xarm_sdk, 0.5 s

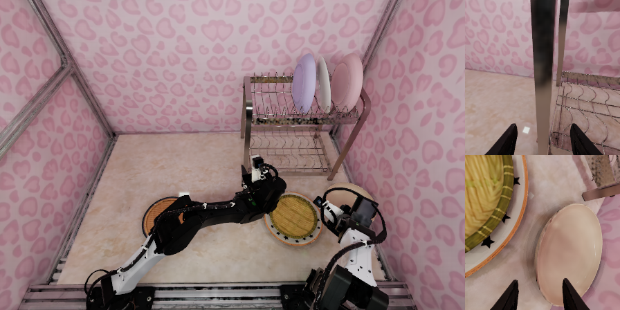R 241 -435 73, 59 -18 -78, 54 -64 55, 43. L 412 -121 158, 96 26 -9, 26 -97 0, 56. Camera -130 -52 873, 64 0 -77, -1 -100 -1
right.set_servo_cartesian([241.5, -434.8, 73.1, 144.8, -16.3, 51.2])
right.set_gripper_position(386)
left.set_servo_cartesian([411.5, -120.9, 158.4, 177.6, -84.8, 17.4])
left.set_gripper_position(510)

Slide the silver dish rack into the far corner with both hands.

right.set_servo_cartesian([255.4, -448.9, 40.6, 144.6, -16.2, 51.5])
right.set_gripper_position(367)
left.set_gripper_position(517)
